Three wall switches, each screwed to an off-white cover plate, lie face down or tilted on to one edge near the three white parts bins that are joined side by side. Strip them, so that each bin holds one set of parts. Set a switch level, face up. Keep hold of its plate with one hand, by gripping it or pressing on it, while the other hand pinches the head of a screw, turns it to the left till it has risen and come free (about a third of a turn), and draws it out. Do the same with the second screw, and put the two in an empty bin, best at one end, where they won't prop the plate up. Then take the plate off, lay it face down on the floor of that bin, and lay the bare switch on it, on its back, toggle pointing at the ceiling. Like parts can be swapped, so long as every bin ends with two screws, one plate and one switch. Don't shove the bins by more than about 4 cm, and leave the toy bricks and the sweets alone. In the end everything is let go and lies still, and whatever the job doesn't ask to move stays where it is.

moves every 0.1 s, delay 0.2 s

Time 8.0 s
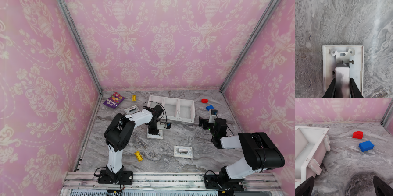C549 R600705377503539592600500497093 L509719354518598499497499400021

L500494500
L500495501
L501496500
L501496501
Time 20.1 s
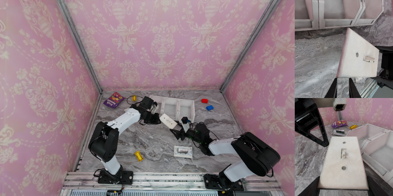C549 R537699355422529556561510579070 L515695362556582510578451462017

R494524491505463494490 L489520502505518524500
R495530487503463493490 L489519503505518525500
R498535484501464493490 L487520502505518525500
R502539485498469493490 L485521500504518526500
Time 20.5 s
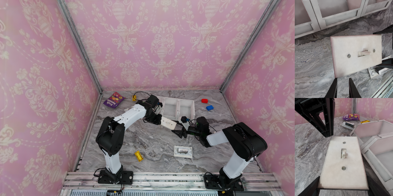C549 R538705359413531539541502591070 L515698363543590508578467447017

R505541485496474494490 L484522498503518527500
R503538482495481496490 L486521498502517526500
R502535480494486499490 L487521497502517525500
R501526481493491500490 L493522489500515521500
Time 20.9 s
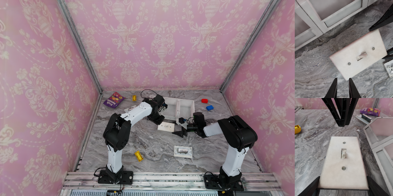C549 R538715360409538515514495599070 L515703366523597508570489429017

R500517486494493501490 L498521483498513517500
R500509490494495502490 L498517484497508512500
R500506491494496502490 L498514486496506510500
R500507491493497502490 L498512488496504508500
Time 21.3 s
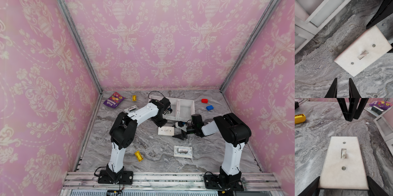C549 R538721357409539511509494599070 L518708362512599507559499419017

R500506491493497502490 L499512488496503508500
R500506491493497502490 L498513487496503507500
R500506491493497502490 L498512487496503507500
R501506492493497502490 L495510490497502507500
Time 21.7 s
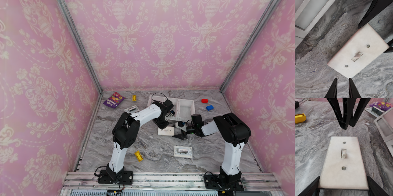C549 R538721357408539510508495600070 L520710360510599506556499417017

R501505493495498501490 L495511491497501507500
R501503495496499500490 L496511490496501507500
R500502497 L497511490496502507500
R500502498 L496510491496501506500
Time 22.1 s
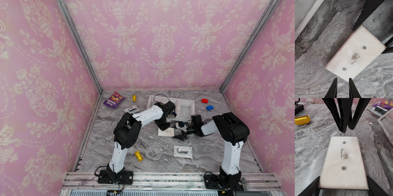C549 R538722355407537506506499600070 L521711359509599506554500416017

R501502499 L493508492497500506500
R501502500 L492506493497500506500
R501502500 L491506493497500506500
L491506494497500506500
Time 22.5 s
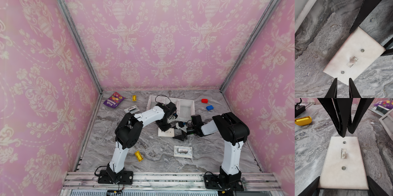C549 R538722355407537505505500600070 L523712358509599505552499415017

L491506494497499506500
R501502500 L493506495498499505500
L495504496498499504500
L497502498
L498501499
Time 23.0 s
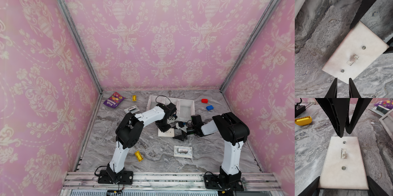C549 R538722355407537505505501600070 L521714357504600503552500415017

hold
hold
hold
L501502501
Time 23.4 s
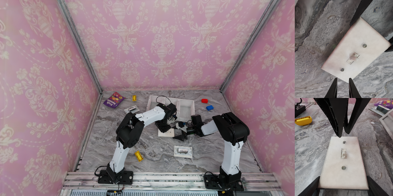C549 R538722355407537505505501600070 L521714356503600502552500415017

L501504502
L501506502499500500500
L501508503
L502507503499500500500
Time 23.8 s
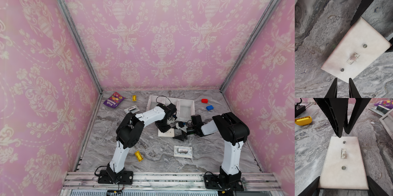C549 R538722355407537505505501600070 L520714356503600502553500415017

L503505503
L503505503500500500500
L503506502499500500500
L502508502
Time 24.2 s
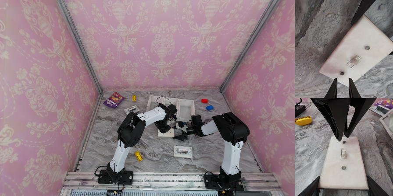C549 R538722355407537505505501600070 L520716356501600500553499415017

L502509502499500501500
L502507502
L502506502
L501503502
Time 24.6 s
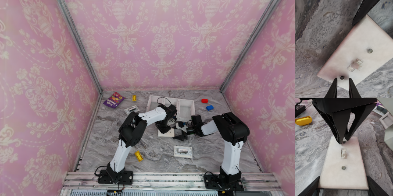C549 R538722355407537505505501600070 L521719356500600499553499415017

L501502502
L501502502
L501502502
L501502502
L501502502
L501502502
L501502501
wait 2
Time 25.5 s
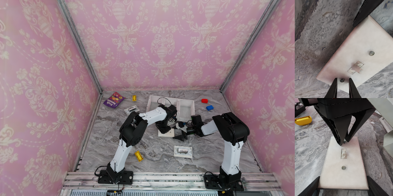C549 R538722355407537505505500600070 L521719356500600499553499415017

hold
L499502499
L498502499
L498502498
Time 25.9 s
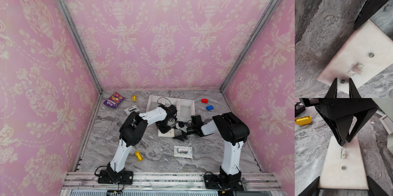C549 R538722355407537505505500600070 L521720357500600499553499415017

L499502498
L499501498
L499501499
L499501499
hold
R500498500 L498501500
R500497500 L497501500
R500497500 L497501500
R499497500 L498501499
R499497500 L497501499
R499497500 L497501499
R499497500 L497501499499500501483
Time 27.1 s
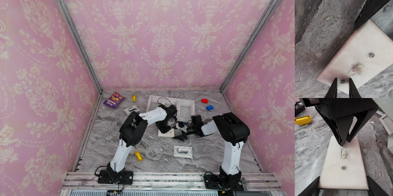C549 R538722355407538505506500600070 L521720357501600499553499415017

R499498500 L497501499499500501483
R499498501 L496501500499500501495
L496501500
L497501499
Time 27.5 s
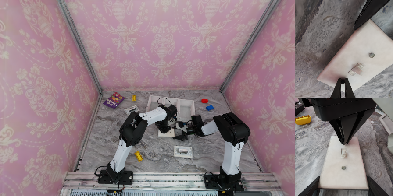C549 R538722355408538505506501600070 L521719357501600500553499415005

L497501499499479501496
L497501499499458501496
L497501499499441501496
L497501499499431500496
L498501499499426500496
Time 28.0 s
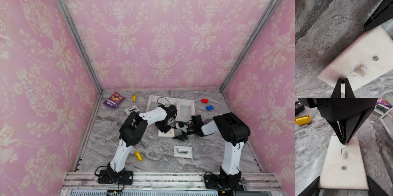C549 R538722355408538505506501600070 L521720357501600500568499427005

L498501499499424500496
L498501499499423500496
L499501499499422500496
L499501499499422500496
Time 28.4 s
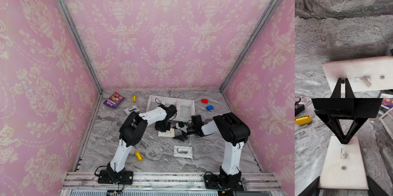C549 R538722355408538505506501600070 L521720358501600500599499486005

L499501499499422500496
L500501499499422500496
L500502499499421500496
L500500500499442500496
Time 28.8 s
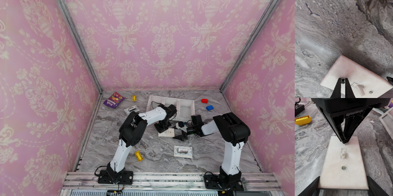C549 R538722355408538505506501600070 L520719357500600500578500562005

L501498500499463500496
L501495500500481500496
L501492501500489500496
L501489501500494501496
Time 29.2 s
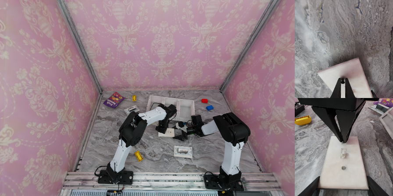C549 R538722355408538505506501600070 L520719357500600499543501590005

L501488501500496500496
L501488501
L501488501
L501489501
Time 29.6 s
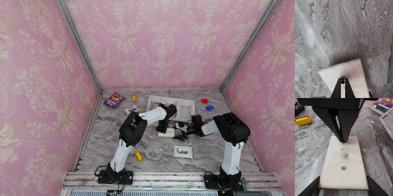C549 R538722355408538505506501600070 L520719357499600499539501592005

L501488500
L501488501
L501488501
L501490501
L501493500
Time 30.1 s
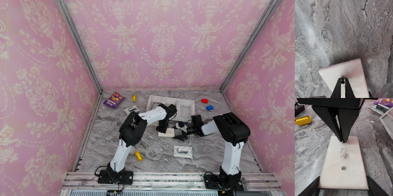C549 R538722355408538505506501600070 L520718357499600499539501592005

L500495500
L501495501
L501495501
L501496500
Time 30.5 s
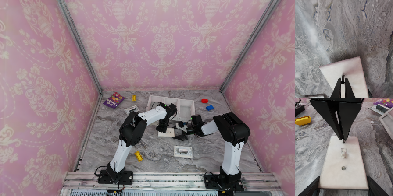C549 R538722355408538505506501600070 L519717357499600499538502593005

L501497500
L501497500
L501497500
L501497500
hold
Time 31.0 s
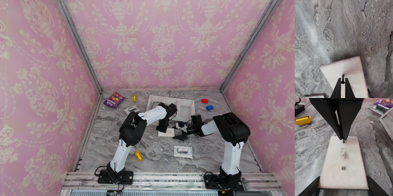C549 R538722355408538505506501600070 L520716357499600499538502593005

hold
hold
hold
hold
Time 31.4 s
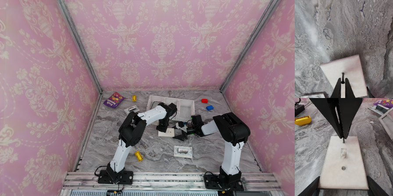C549 R538722355408538505506501600070 L520715357500600499538501593005

L500499500
L500496500501500499496
L500490500502500498496
L500485500503500497496
L500486500503500497496
L499491499
L498498498501524501496
L498503498501547503496
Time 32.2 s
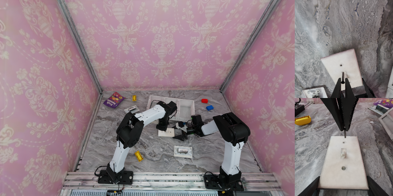C549 R538722355408538505506501600070 L520709358504600504538495593005

L498504498502567504496
L498504498503577504496
L498504498503583504496
L498504499503585504496
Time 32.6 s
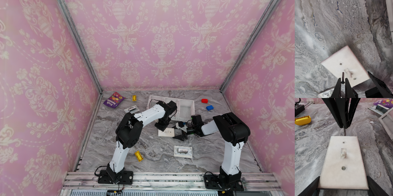C549 R538722355408538505506501600070 L520709358504600503570495571005

R500500499500500500517 L499503500503587504496
R500500499500500500517 L500502500503587504496
R500500500500500500514 L500502500503588504496
L501502501504588503496
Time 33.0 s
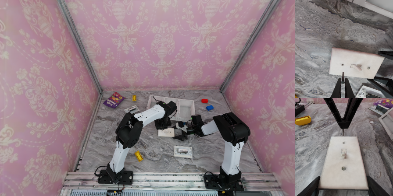C549 R538721355407538505506501600086 L520710357503600502599497490005

R501497500501501500500 L500499506504567501496
R502493500503501500500 L500497510505547499496
R504484500505502501500 L499490520507534495496
R506475499507502501500 L498483528509529492496
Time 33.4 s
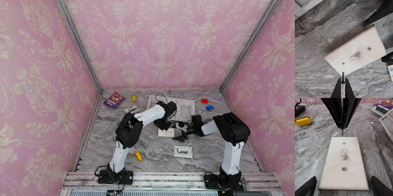C549 R538721355407537505506500600086 L520710357503600501571499429005

R507473500508503501500 L505481532510529489496
R507476501507503501500 L513482531511529488496
R506487499503502500500 L526485527511530487496
R504495498 L535486524512531486496
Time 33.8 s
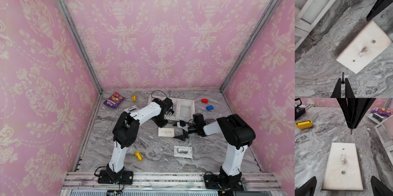C549 R539714355407535509507493600086 L517706363508600505552500414005

R503497498 L539487523512530485496
R503498498 L540490523511530485496
R503498498 L540492522511530485496
R503498498 L541495522510529486496
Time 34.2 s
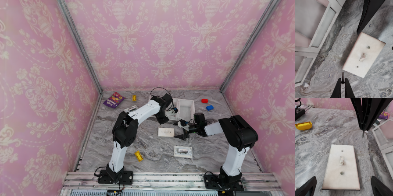C549 R539713355407535510507492599086 L524701368521597511527505404005

R503498498 L540499522510529486496
R502499499 L539500522510529486496
L537502526510529486496
L535503530510529486496
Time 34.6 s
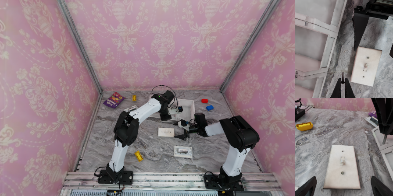C549 R540712355407535510508492599086 L533698372534593511503511401005

L528504525508522488496
L521508523507519490496
L517509521506517491496
L518509524506516491496
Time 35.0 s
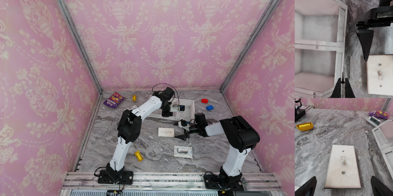C549 R540713354407535510508493599086 L538697378543590510486517403005

L516510523505514491496
L514510519504512492496
L513509513503510493496
L513508512503510493496
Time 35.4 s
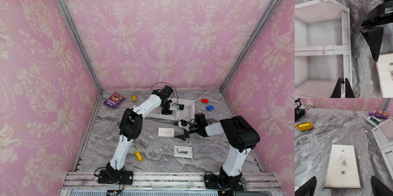C549 R540713355407535510508492599086 L540699384548587508475522406005

L513508513502509494496
L513509515502509494496
L511511514502508494496
L508512508500507495496
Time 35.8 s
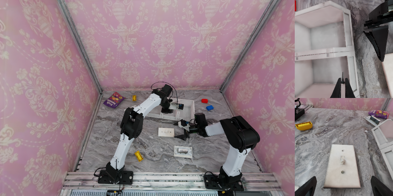C549 R540713355407535510508492599086 L541698387552585508470526408005

L507511505500506496496
L508510505500505496496
L508510504500504496496
L508510505499504496496
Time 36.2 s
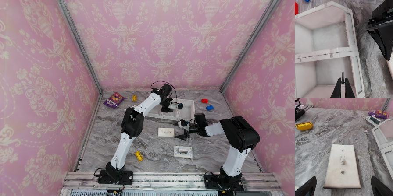C549 R540713355407535510508492599086 L541699388552585507468527409005

L508510505499503496496
L507508505500503497496
L504504503
L504499502
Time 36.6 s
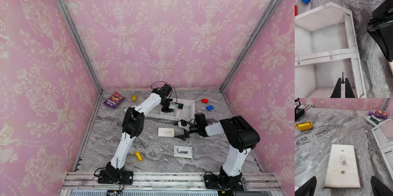C549 R540713355407535510508492599086 L542702388554584504466526410005

L503497502
L502498502
hold
hold
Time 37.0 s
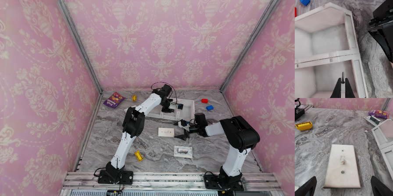C549 R540713355407535510508492599086 L543702389556583504465528410005

hold
L499504501499499501496
L499509503
L499520504496499503496
L499531506494499504496
L499537504493500505496
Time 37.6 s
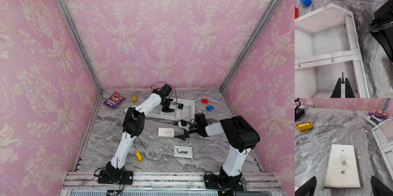C549 R540713355407535510508492599086 L544702390556583504465528411005

L498539499492500506496
L499533494493501505496
L501526493494501504496
L501520492495501504496
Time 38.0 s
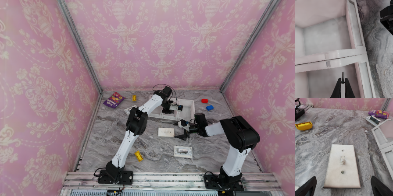C549 R540713355407535510508492599086 L545714392553585500465522409005

L502516492496501503496
L500513492496501503496
L499511492496501503496
L500509492497501503496
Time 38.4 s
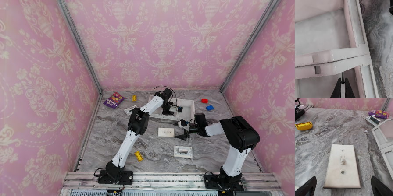C549 R540713355407535510508492599086 L545718392551586498464520409005

L499508491497501502496
L499506491497501502496
L499507491497501502496
L499507491497501502514
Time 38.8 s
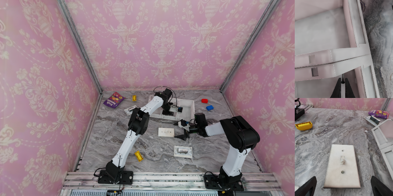C549 R540713355407535510508492599086 L545719392551586498464519409005

L499507491497501502506
L499507491497501502500
L499505493497501502500
L499503495
L499502498
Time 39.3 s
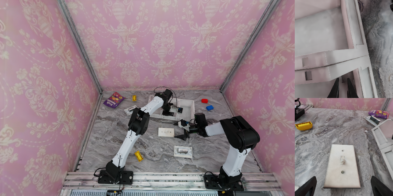C549 R540713355407535510508492599086 L545720391550586496463518409011

hold
hold
L501498502
L499492502502499499500
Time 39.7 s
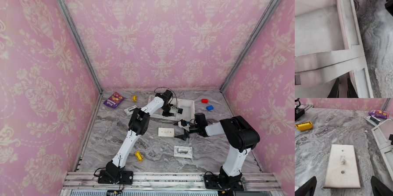C549 R540713355407535510508492599086 L545721390549587495463516409011

L498487502502499499500
L496474503504499498500
L493459504506498496500
R500500500500501498500 L490446500506498496500
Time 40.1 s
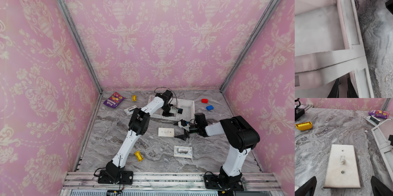C549 R540713355407535510508492599086 L545721390549587494463515408011

R499500500499502496500 L488434498507498496500
R499500500498502495500 L489439500506498496500
R498501500496503490500 L477452495504498497500
R497502500495505486500 L467465489
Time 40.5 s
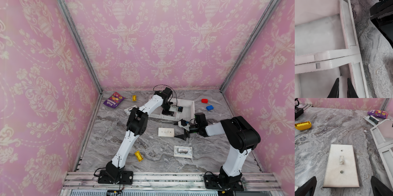C549 R540712355408537512510491599086 L543708389552586498464520409011

R496501500495505485500 L463472487
R496502500494505483500 L463473489503498497500
R498505501492507481500 L463475488503498494500
R499506500492506482500 L469480489503499493500
